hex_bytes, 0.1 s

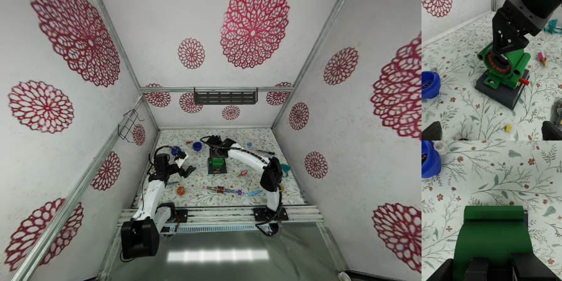R 46 719 483, -7 88 47, 100 4 6, 70. L -131 690 397, 76 37 54, 58 0 -82, 93. Camera 878, 0 76 65, 100 0 0

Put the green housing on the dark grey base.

80081180181680580DB05800800800800800800000
